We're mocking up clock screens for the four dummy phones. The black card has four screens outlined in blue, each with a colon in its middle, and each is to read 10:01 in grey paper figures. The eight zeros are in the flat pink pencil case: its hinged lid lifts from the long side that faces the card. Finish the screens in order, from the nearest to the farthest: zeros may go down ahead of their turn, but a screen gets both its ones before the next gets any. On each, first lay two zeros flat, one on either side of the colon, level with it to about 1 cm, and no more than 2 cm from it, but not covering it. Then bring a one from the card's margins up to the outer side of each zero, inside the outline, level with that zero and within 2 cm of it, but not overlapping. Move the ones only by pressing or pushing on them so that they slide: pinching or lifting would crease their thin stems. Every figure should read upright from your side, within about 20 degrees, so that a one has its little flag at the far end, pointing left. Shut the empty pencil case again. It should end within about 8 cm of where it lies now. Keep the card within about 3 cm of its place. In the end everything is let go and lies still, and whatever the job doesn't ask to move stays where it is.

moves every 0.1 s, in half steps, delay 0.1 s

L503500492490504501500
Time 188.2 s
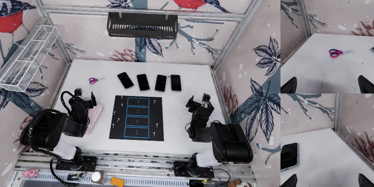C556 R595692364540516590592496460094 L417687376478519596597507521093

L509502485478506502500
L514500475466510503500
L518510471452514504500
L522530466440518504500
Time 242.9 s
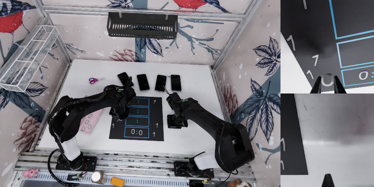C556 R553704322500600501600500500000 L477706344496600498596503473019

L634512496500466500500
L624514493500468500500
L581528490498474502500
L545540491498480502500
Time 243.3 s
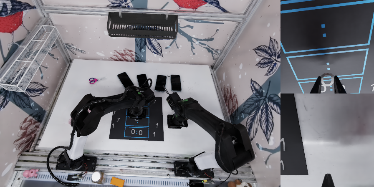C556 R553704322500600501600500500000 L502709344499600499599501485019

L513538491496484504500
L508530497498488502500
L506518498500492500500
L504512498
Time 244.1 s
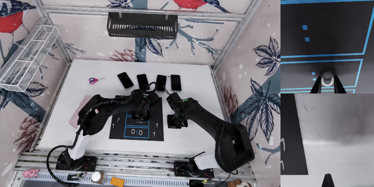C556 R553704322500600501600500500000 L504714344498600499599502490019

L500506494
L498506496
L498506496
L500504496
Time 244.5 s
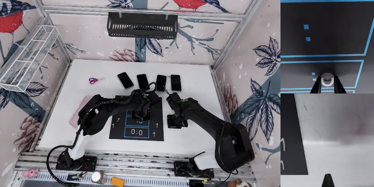C556 R553704322500600501600500500000 L504715344498600498600502492019

hold
hold
hold
hold
L500498500500500500508
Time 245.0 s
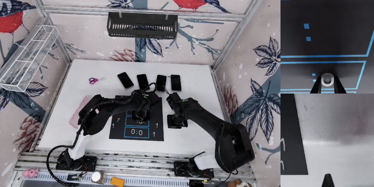C556 R553704322500600501600500500000 L503715343497600498600502492019

L500498500500500500508
L500498500500500500506
hold
hold
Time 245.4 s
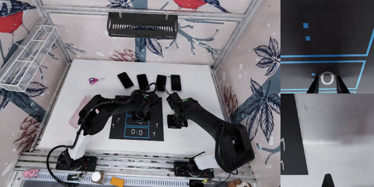C556 R553704322500600501600500500000 L503715343497600498600502492026

hold
L498470500
L498442500
L462430499
L430426497502502498500
L389442490
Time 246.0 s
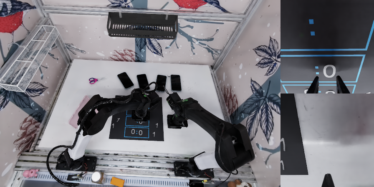C556 R553704322500600501600500500000 L500711342495600496600505492026

L369456496504506496500
L368474500504508496500
L376484503506510494500
L384486505507512491500
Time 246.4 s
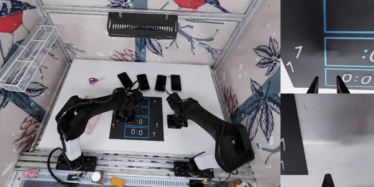C556 R553704322500600501600500500000 L476707339493600494600507493026

L384486505509514489500
L384486505509514489500
L384486505509514491500
L382490503510516493500
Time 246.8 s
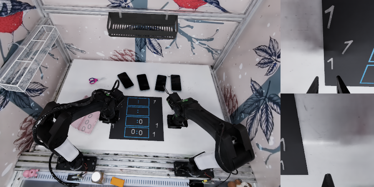C556 R553704322500600501600500500000 L455707337495600494600505493026

L382492501508518493500
L382496499508518495500
L384498499508520495500
L414512498508520495500
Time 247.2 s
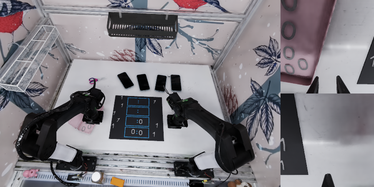C556 R553704322500600501600500500000 L434707336496600494600504493026

L442524502508520497500
L475520508508520497500
L491508515510516497500
L497498518510510497500
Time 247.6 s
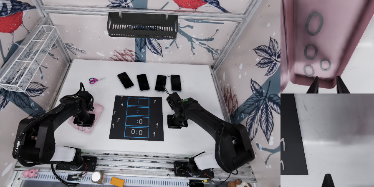C556 R553704322500600501600500500000 L427710334496600494599503487026

L499498514508506497500
L497498512508504499500
L497498510508504499500
L497498508506502500500
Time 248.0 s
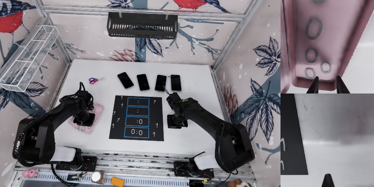C556 R553704322500600501600500500000 L427710335496600496599503485027

L498498504
L500496504
L500496502
hold
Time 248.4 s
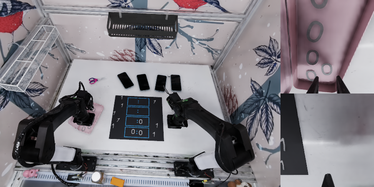C556 R553704322500600501600500500000 L426710336497600498599503484027

hold
hold
hold
L500514496
L498526494
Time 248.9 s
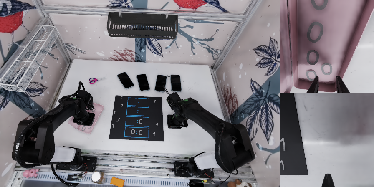C556 R553704322500600501600500500000 L426710336497600498599503484027

L498532496
L498530502
L501520508
L500514506
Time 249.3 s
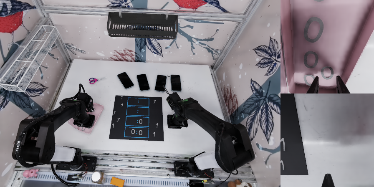C556 R553704322500600501600500500000 L426714335497600498599503485027

L500508504
L500506502
L500506498
L500506498
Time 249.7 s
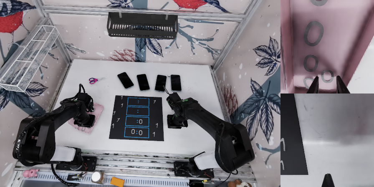C556 R553704322500600501600500500000 L426714336497600499599503485027

L500506498
hold
hold
hold
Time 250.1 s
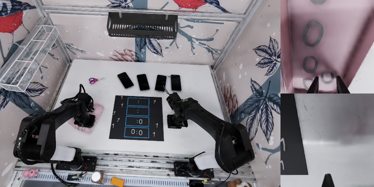C556 R553704322500600501600500500000 L426715336497600498599503485027

hold
L500506500
L500514500
L500514500
L500510502
L500508498500500500489
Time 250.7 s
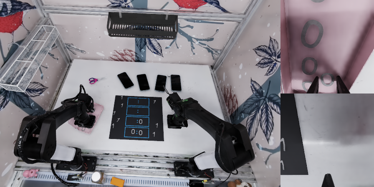C556 R553704322500600501600500500000 L426716335496600498599503485027

L500508498498500500489
L498508496498500500493
L498508496
L498508496
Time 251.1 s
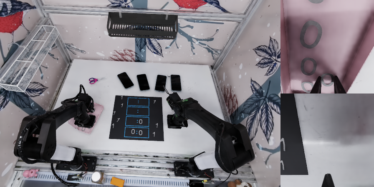C556 R553704322500600501600500500000 L426716336497600498599502485019

L498508496
L498508496498500500507
L498508496
L498508496
L498508496
L498508496
L498508496
L498508496
L498508496
L500490498
L500472500
L500446502
L500422504
L513406507
L522406502
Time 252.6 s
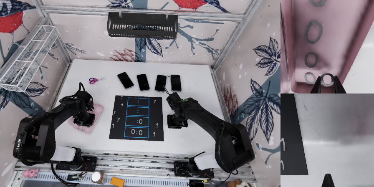C556 R553704322500600501600500500000 L427708337497600499599502485019

L564438499
L600470498
L624494501496496502500
L627504511498488502500
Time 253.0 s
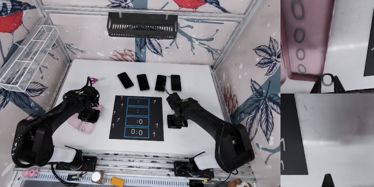C556 R553704322500600501600500500000 L440703337497600497597502477019

L628502520502484500500
L633498530508482497500
L635498530508484497500
L636500528508484497500
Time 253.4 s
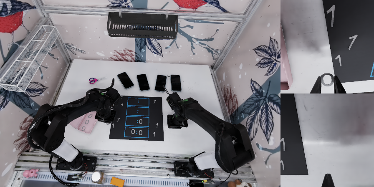C556 R553704322500600501600500500000 L461706339495600495597503478019

L636502526506486498500
L636502524506486498500
L628506520506488498500
L616510517504488498500
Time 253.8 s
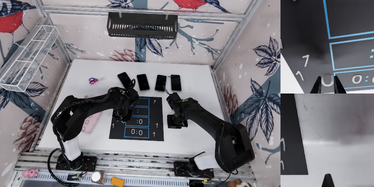C556 R553704322500600501600500500000 L483709343496600497598503479019

L575522508502490500500
L540532505502490500500
L514526501502492500500
L510518501502494500500
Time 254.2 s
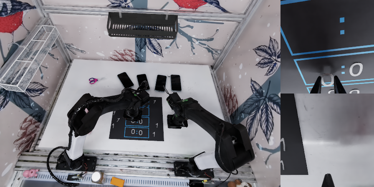C556 R553704322500600501600500500000 L492713344497600497598503481019

L506510500
L506506498
L504502498
L502500496
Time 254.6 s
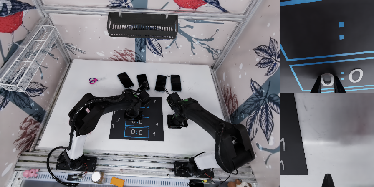C556 R553704322500600501600500500000 L493715344497600498598502482019

L502500496
L502500496
L502500496
hold
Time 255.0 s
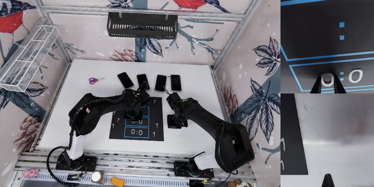C556 R553704322500600501600500500000 L493715344497600497599502483019

hold
hold
hold
hold
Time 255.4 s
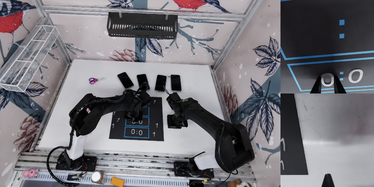C556 R553704322500600501600500500000 L493715344497600497599503484019

hold
L502498502
L504498502
L502498502
hold
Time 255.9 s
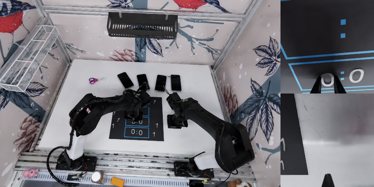C556 R553704322500600501600500500000 L493715344496600497599503484019

hold
L500500500500500498514
L500500500500500498508
hold
